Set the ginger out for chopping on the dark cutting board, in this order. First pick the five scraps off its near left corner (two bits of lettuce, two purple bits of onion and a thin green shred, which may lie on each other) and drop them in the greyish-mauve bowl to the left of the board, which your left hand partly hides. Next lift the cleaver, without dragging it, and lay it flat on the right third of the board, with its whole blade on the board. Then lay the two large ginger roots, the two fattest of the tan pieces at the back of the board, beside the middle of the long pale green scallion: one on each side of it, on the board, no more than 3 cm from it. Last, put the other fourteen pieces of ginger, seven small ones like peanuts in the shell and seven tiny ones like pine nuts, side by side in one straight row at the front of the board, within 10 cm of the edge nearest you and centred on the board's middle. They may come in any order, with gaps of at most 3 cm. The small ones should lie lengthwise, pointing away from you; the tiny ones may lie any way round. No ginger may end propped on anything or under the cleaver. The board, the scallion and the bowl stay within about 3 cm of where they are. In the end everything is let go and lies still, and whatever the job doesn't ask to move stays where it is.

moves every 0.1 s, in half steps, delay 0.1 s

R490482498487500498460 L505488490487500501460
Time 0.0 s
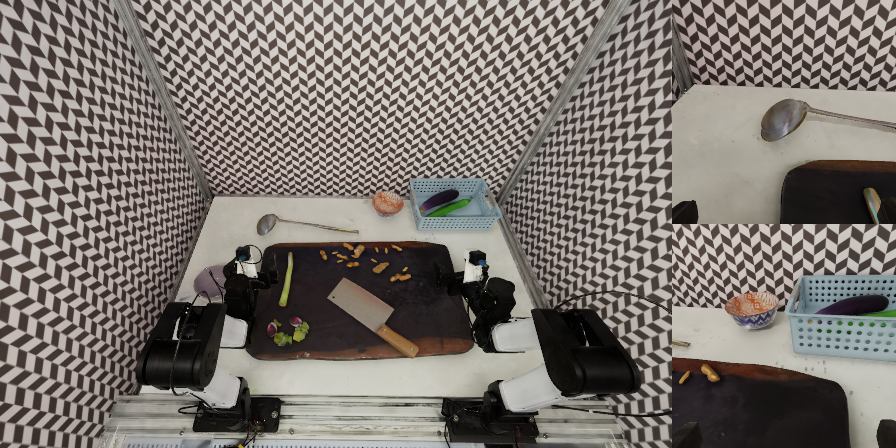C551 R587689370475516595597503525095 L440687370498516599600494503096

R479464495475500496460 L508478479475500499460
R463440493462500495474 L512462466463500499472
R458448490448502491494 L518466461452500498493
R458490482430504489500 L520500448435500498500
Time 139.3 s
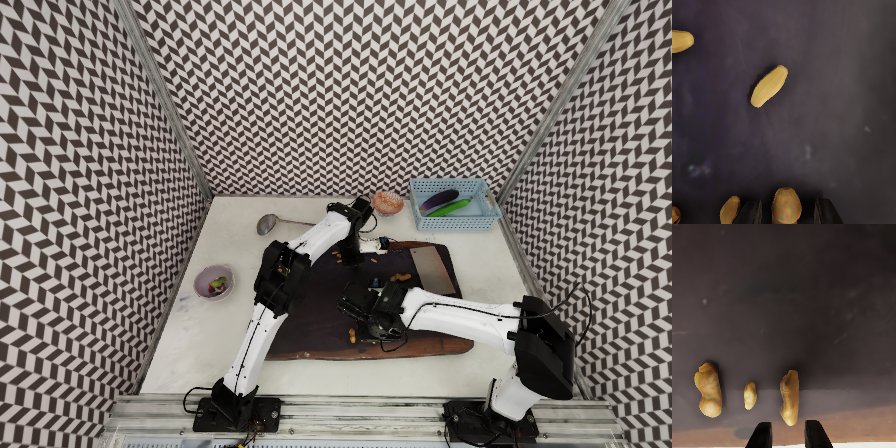C551 R528700318496598519600503504020 L513706378520598502515498401029

L499500499500500500472
L500500500500500500488
L500500500500500500488
L500498500500500500488
L500490500
L500482500
L499460499
L499440499
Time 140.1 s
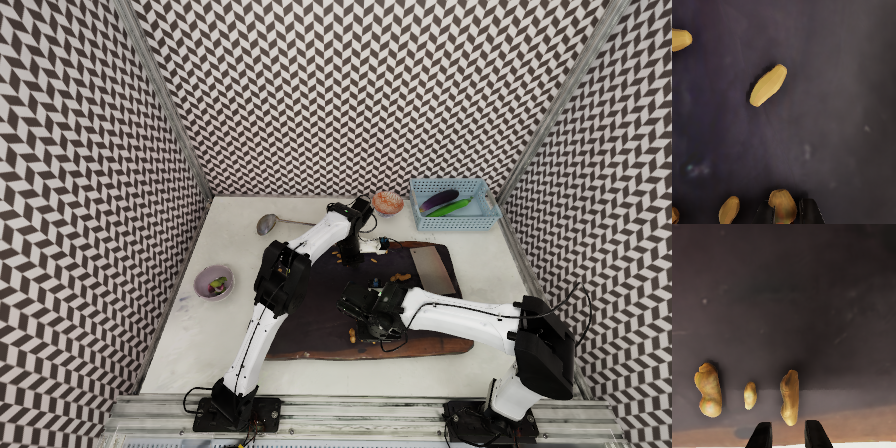C551 R528700318496598519600503504020 L513706378520598501515498401014

L499438493501488499490
L498448480500474500490
R518496513500500500507 L490458454497460503490
R537490525500500500507 L489446439500452500490
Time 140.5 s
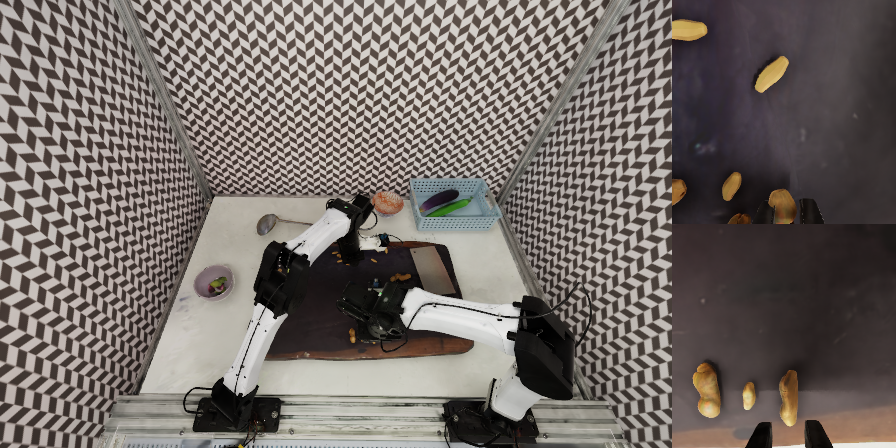C551 R528701318496598519600503504021 L512703376518598500522496403014

R558486539 L498434442506452497490
R568478549 L506430459513456493490
R568478549503494503500 L507440472513458493490
R566482550501490501500 L502454470511458495490
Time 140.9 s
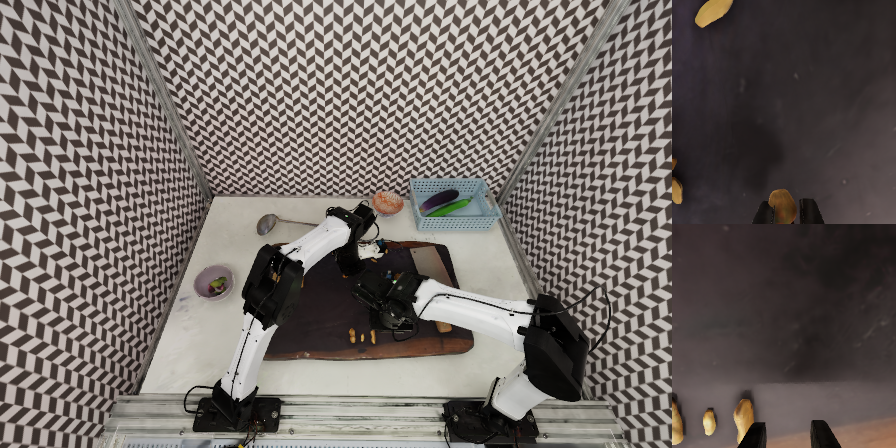C551 R538700324497598519600503499026 L509699364514599500542494409014

R565484549501488501500 L501460466510456496490
R558486547501488501500 L502458468511460495490
R556486549501488501500 L504456466513458493490
R556486551501488501500 L501456466513456493490
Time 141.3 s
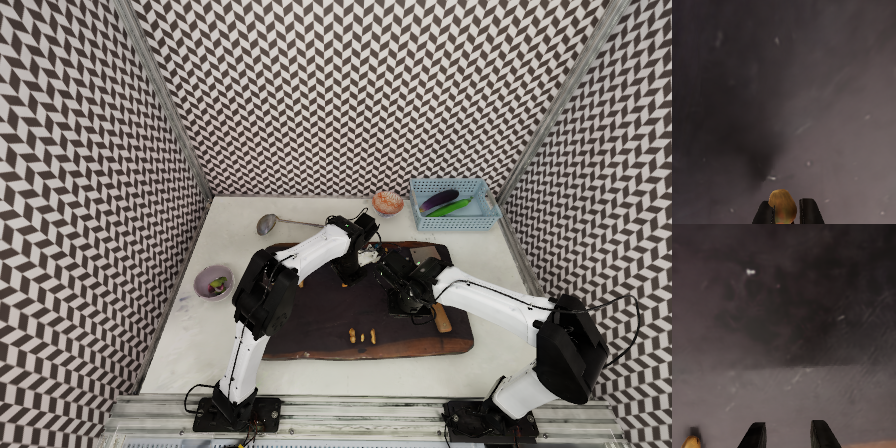C551 R548698332498598519600502498026 L508699357512599501557494418013

R547486547501488501500 L501458472512460492490
R542484554503488503500 L501462466512458492490
R538482563503488503500 L498466460513454493490
R524484555503488503500 L501468469511462495490
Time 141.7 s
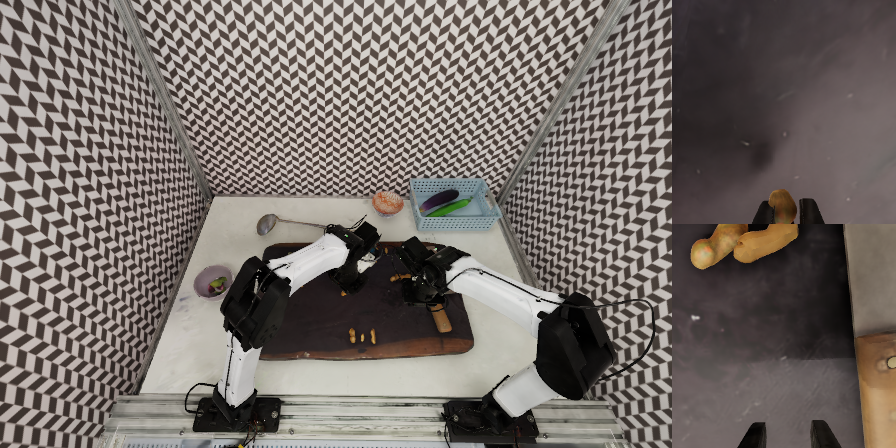C551 R559698340498598518600502498026 L507697349510599505573496432013

R522488562501490501500 L501468466513458493490
R518494563501490501500 L498472463513452493490
R510494575501490501500 L492478447513446493490
R509496582501492501500 L495478445514444492490
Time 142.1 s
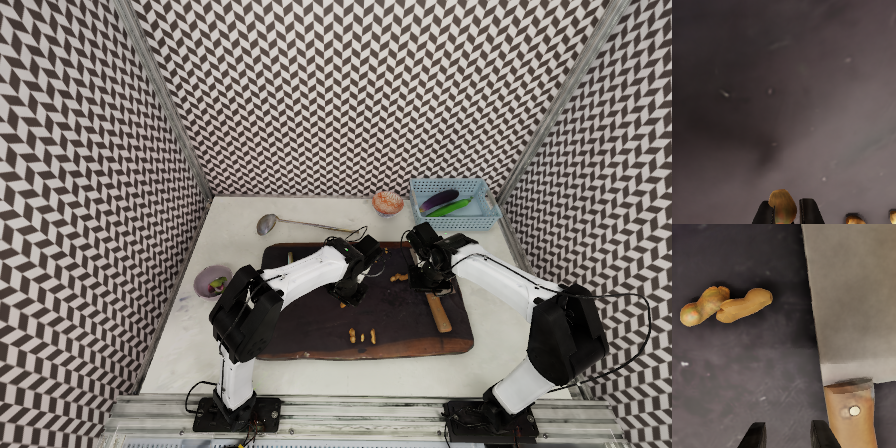C551 R563696348498598518600503499026 L506698342508599507583498445013

R495498582501492501500 L497480448516440491490
R483500579499492501500 L496484452516438491490
R471500577499492501500 L495490450516438491490
R464502578499494501500 L493494449516438491490
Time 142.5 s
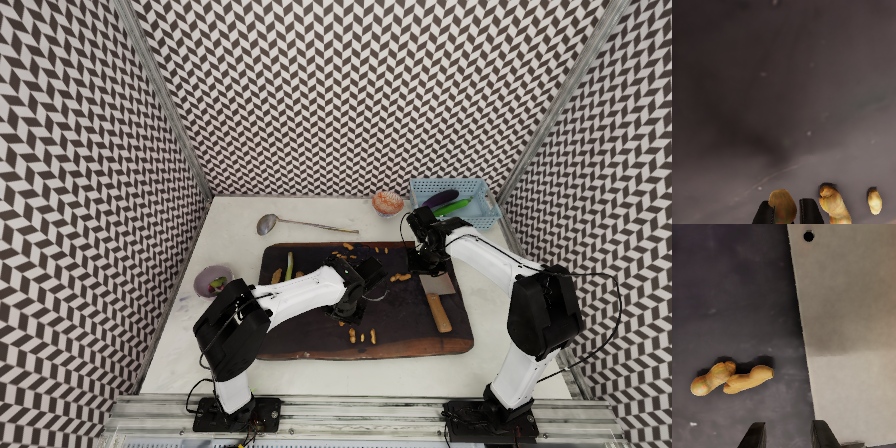C551 R564697363497598520600503500026 L504699328504599511596500471013

R455506572 L496496460516440491490
R450508569 L498496472516444491490
R460508545 L502490490514456489490
R459508535 L503494500513472491490
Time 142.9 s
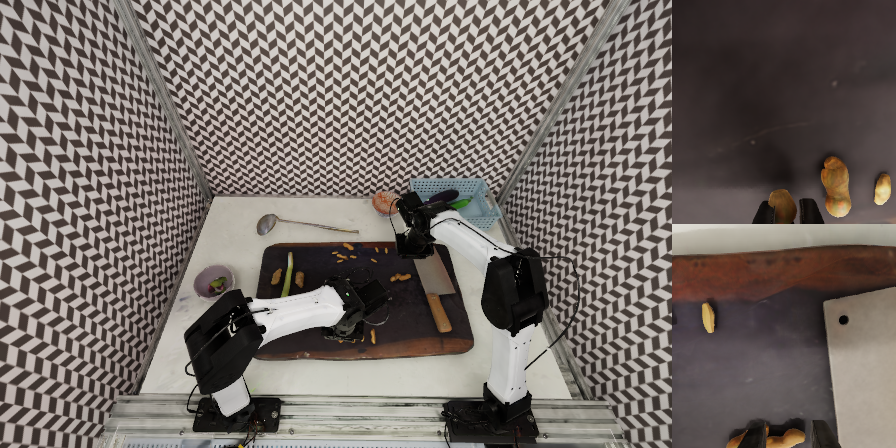C551 R558698377496598521600503501026 L503702319500599515600500496013

R461508528 L505496509513484491490
R459508533 L507498510512492492490
R464510529 L507498510510496493490
R475510515 L510492510510498493490
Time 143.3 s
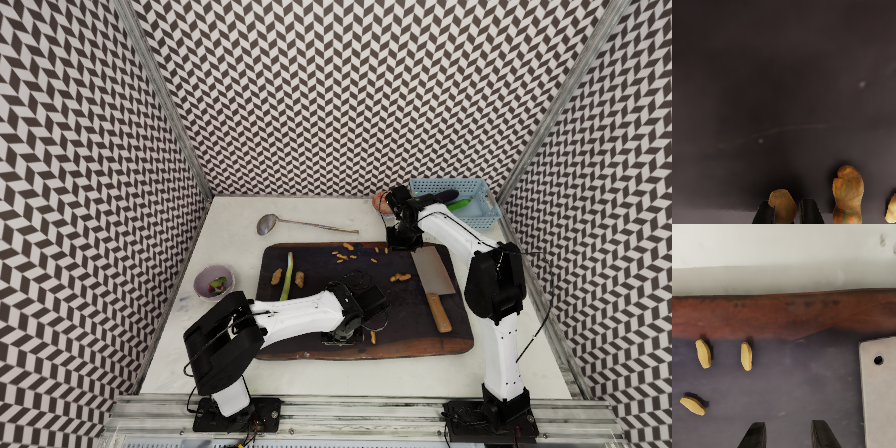C551 R552698383496598521600504502026 L502705318500599516600499505013

R481508509 L508492509510498496490
R483508508 L507494510509500497490
R480508511 L505496509509500497490
R478510512 L504498507507500499490
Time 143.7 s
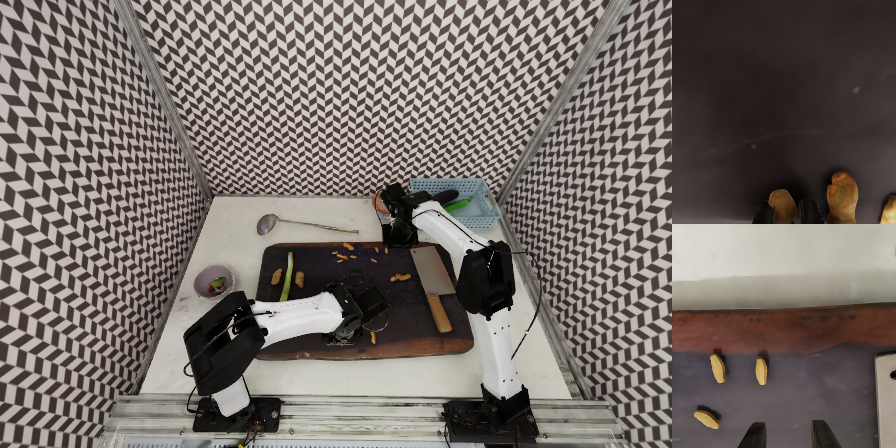C551 R550699385496598520600504502026 L503705319502598518600497506013

R480510511 L501500507507500499490
R481512509 L501500507506500500490
R483510508 L500502506
R487508504 L501500507
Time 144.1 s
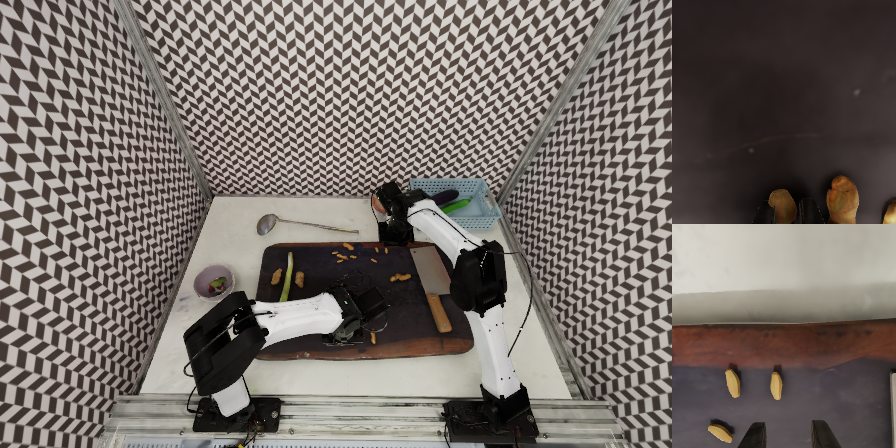C551 R547700388496598520600504502026 L503706319502598518600497506013

R490508501 L501500507
R493506498 L500500506
R493506501 L501498507
R493506501 L501498507
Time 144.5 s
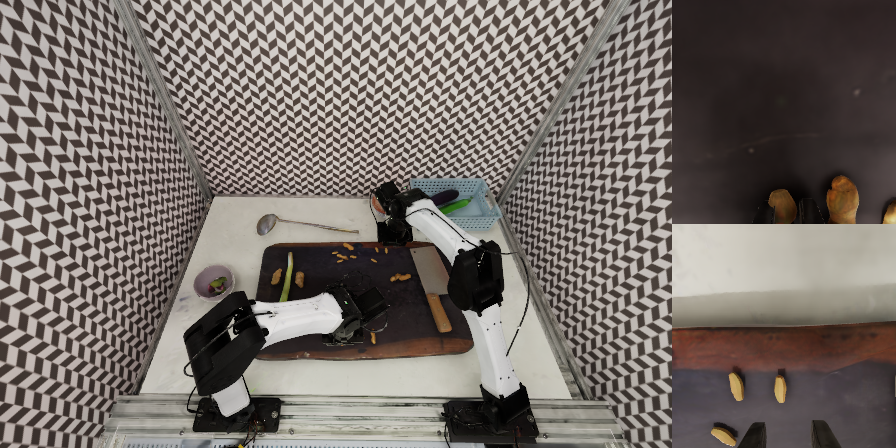C551 R547700388496598520600504502026 L503706319502598518600497506013

R493506501 L500500506
R494506500 L501500504
R496504498 L501500504
L498500504
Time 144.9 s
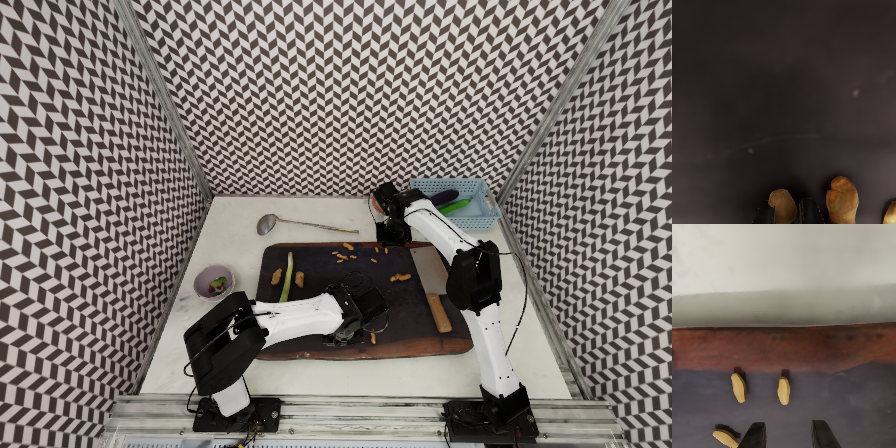C551 R546701388496598519600504502026 L503706319502598519600497505013

hold
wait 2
R500506506 L499500501501500499514
R500514508 L499500501501500499509
R500520508 L499500501501500499507
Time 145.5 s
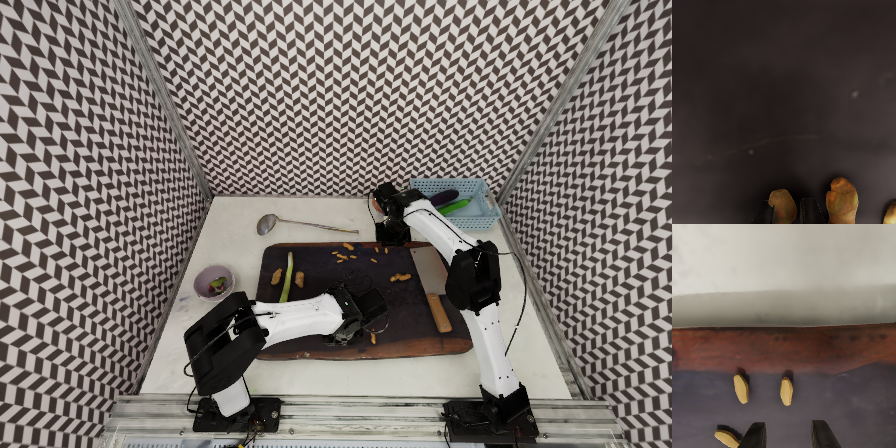C551 R545701388496598519600504502026 L503706319502598520600497505019

R501524507
R501530507 L499488496
R503538506 L499480496
R503536503 L500480494
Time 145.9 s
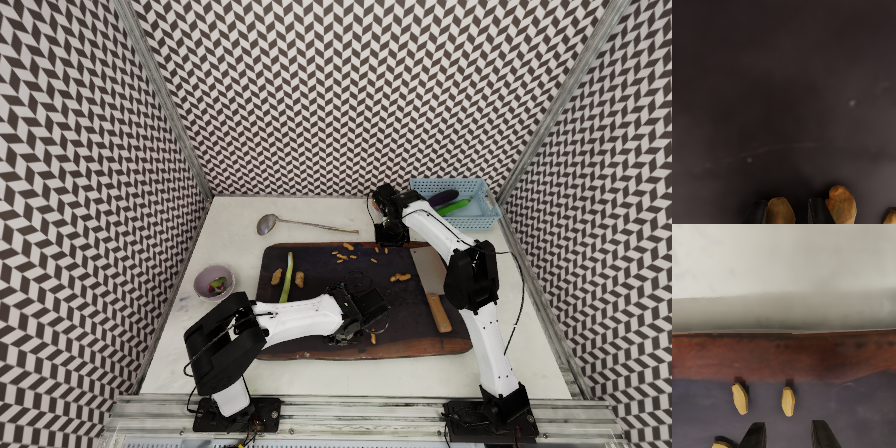C551 R545703388496598519600503502026 L503706320502598522600497505022

R503530503 L500470494
R503518506 L500462494
R503516503 L503456497
R504516502 L507452499
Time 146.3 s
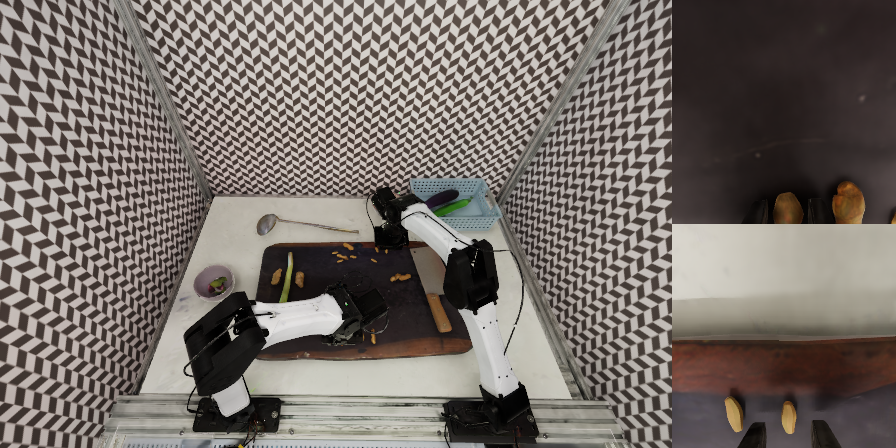C551 R545707389496598519600503502026 L502706319500598521600499505022

R504514502 L508450500
R504512502 L507452499
R504514502 L507454499
R504514499 L507458499
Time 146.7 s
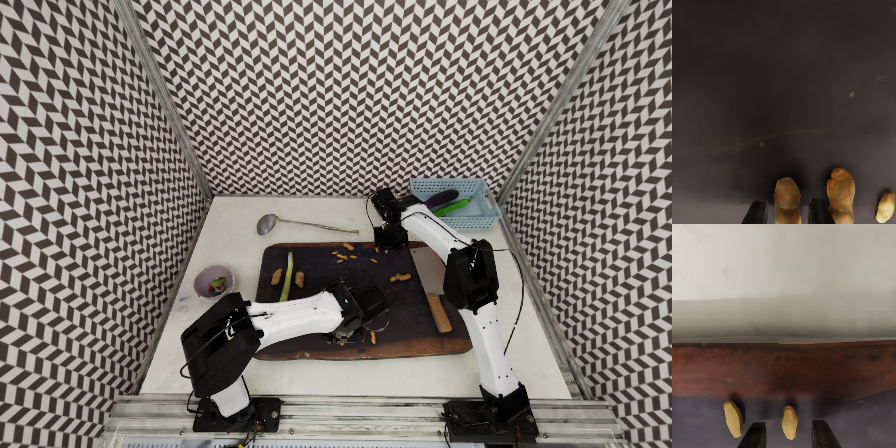C551 R545707389496598519600503502026 L502703320500598521600499505022

R506514500 L507464499
R504514499 L507468499
R504512499 L509470497
R504510499 L510470499500500494500
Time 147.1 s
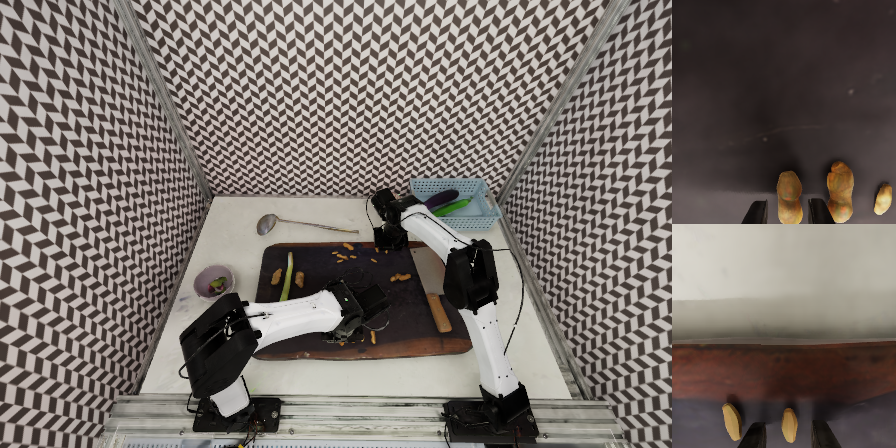C551 R545708389496598519600504502026 L502701319500598520600499505022

R504510499 L510474499
R504508502 L506486497
R503504503 L500498494
R503502503 L500502494
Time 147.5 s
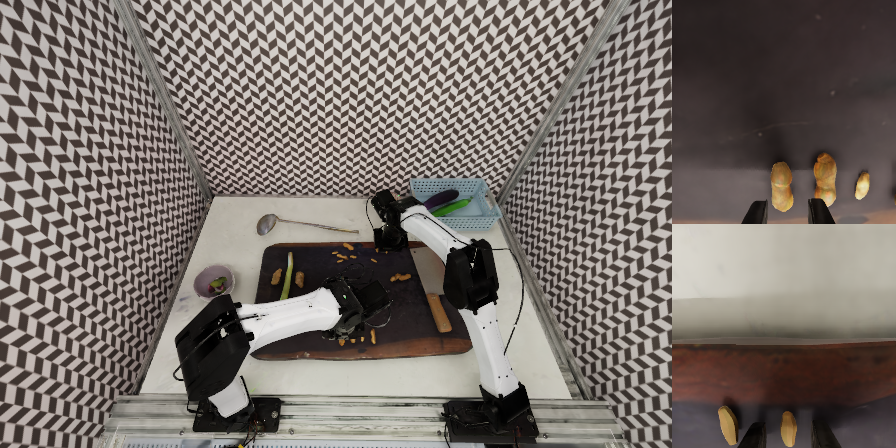C551 R545709389496598519600503502026 L503698320502598522600497505022

L502502496
hold
hold
hold
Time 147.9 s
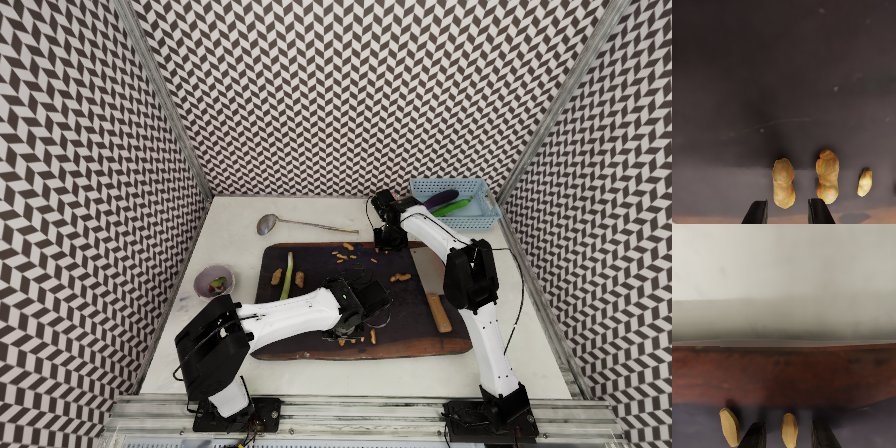C551 R545709389496598519600504502026 L503698319502598521600497506022

R501502499500498500474
R501502499500498500474
R501500499500498500490
R499500499500498500493
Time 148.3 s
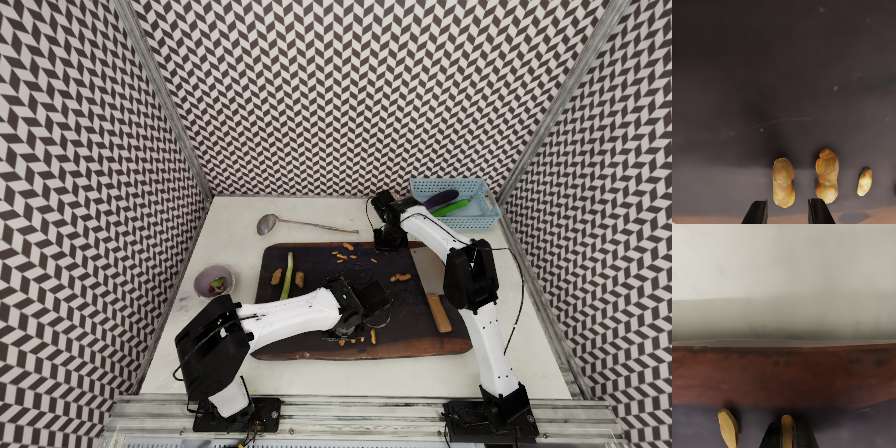C551 R545709389496598519600503502008 L503698319502598520600497506022

R499500499500498500493
R500500500500498500493
R500490500 L493496512500514500506
R499482499 L484492524499528499506
R500460497 L470488544497542500500
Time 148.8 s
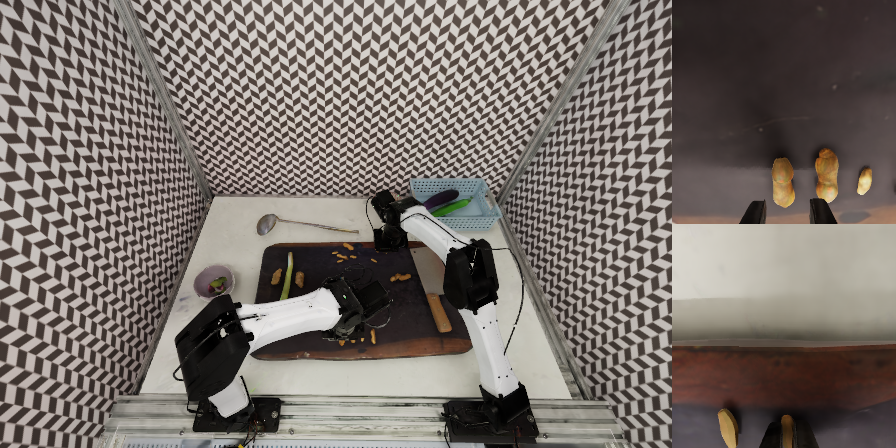C551 R545709389496598519600503503008 L503697320502598520600497503026

R500440500 L457484562499552499500
R496432479 L452486569500558500500
R493438454 L457488571500564500500
R493452425 L468490560500562500500
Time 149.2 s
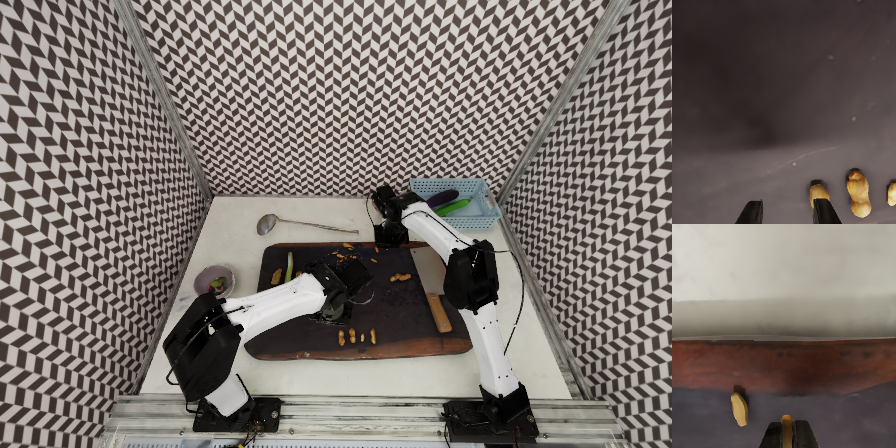C551 R545705388496598518600503503008 L496695329506598518599497484027

R483442415 L480490555501558499500
R474434420510502505493 L490490551502554496500
R478438450514504506493 L495496538500542497500
R479448454514506506493 L495502538501538499500
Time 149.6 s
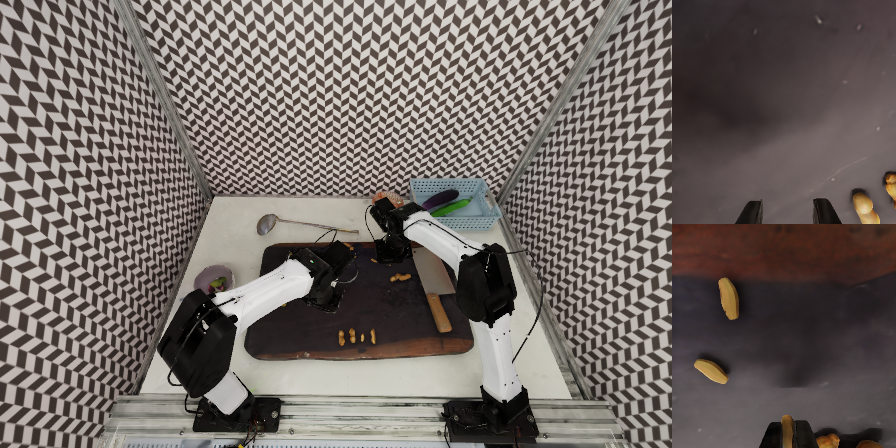C551 R545702372499599513600501506008 L491693337511598516592496462027

R485458446511506506493 L496506539500538500500
R484462427508506506493 L493504548501540499500
R480458447510506507493 L494504541501532499500
R478458450512506507493 L497504538501534499500
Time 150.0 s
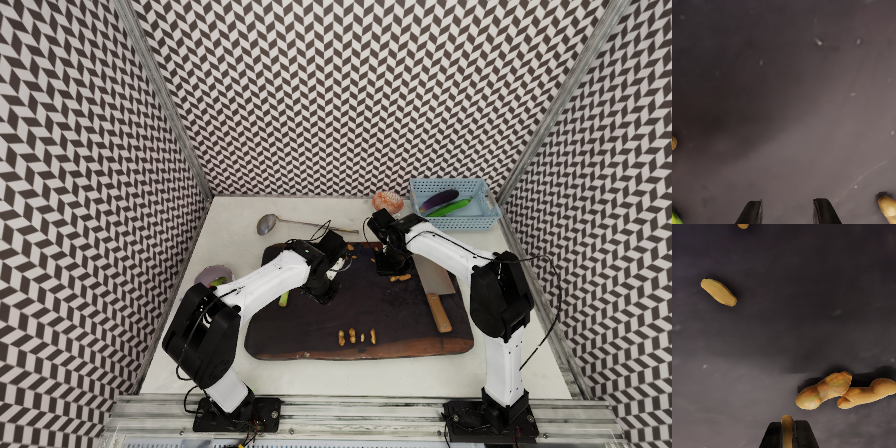C551 R544701361499599513600500506008 L489693343513598515585496448027

R479464446512506507493 L503504541500536497500
R483470426510506505493 L503504550500538497500
R485468446508506506493 L500506538500530497500
R482470448510508507493 L503508535500532497500
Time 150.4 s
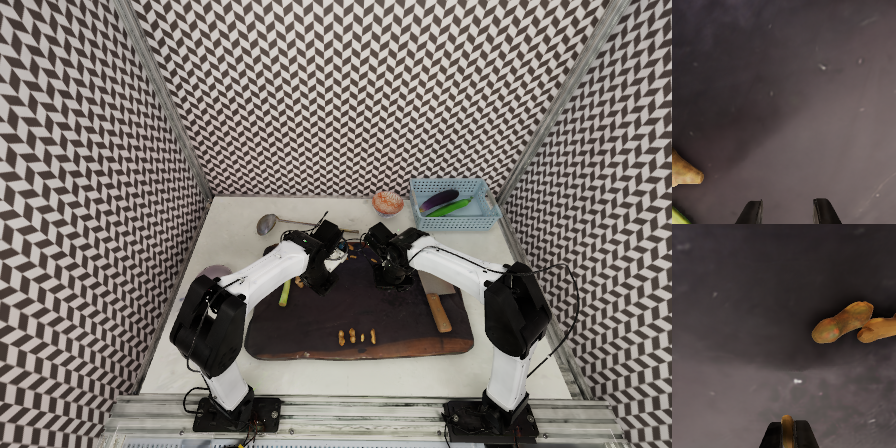C551 R541700349499599514600500507008 L489692350516598514576496436027

R483476444510508507493 L509508536500534497500
R485482426508508506493 L511508547500536497500
R483478444508506506493 L507508537500530497500
R483480447508508506493 L509510536500530497500
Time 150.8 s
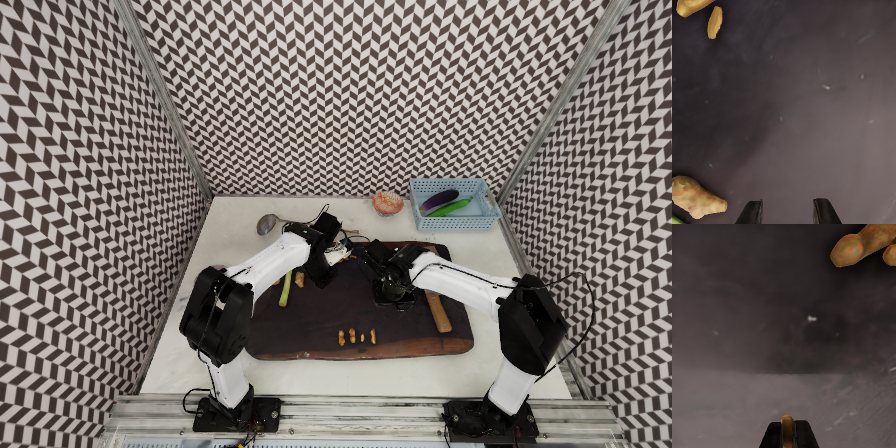C551 R540700338498599514600500508008 L490692356519597512566497425027

R482486446510510507493 L513510534500532497500
R485494429508508506493 L517510544502536496500
R485488443508508506493 L514512536500530497500
R485492449507508507493 L521514543502536496500
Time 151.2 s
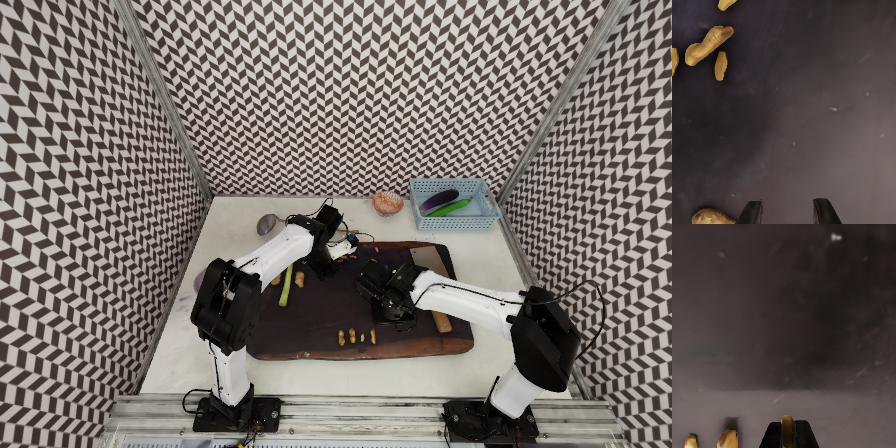C551 R538702327498599515600500509008 L492692361521597511555498417027

R483500447507510507493 L531514553502544496500
R489498459508508506493 L525514545502536496500
R488504478507508507493 L531518548502540496500
R490506504508510509493 L535518546502544496500
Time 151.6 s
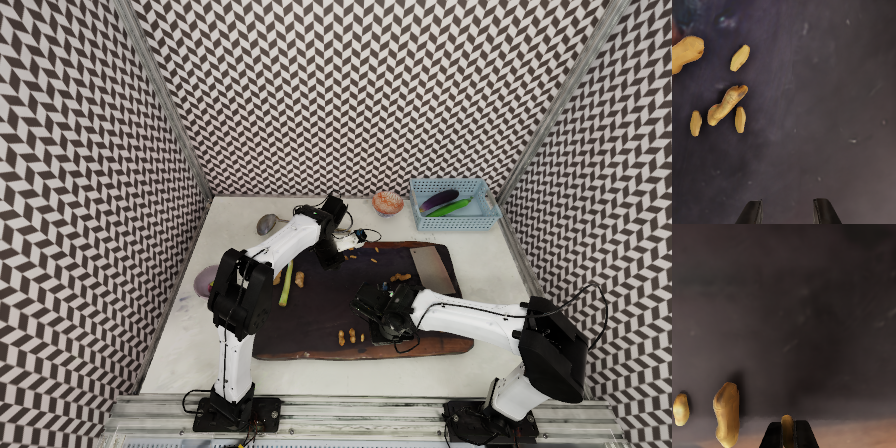C551 R537706317499599515600500509008 L497693369524597510540500408027

R491502511507510507493 L533516543503536494500
R491502511507508504493 L533522538502536496500
R491500511507506504493 L527522529499532496500
R495504510506506503493 L533518535500532494500
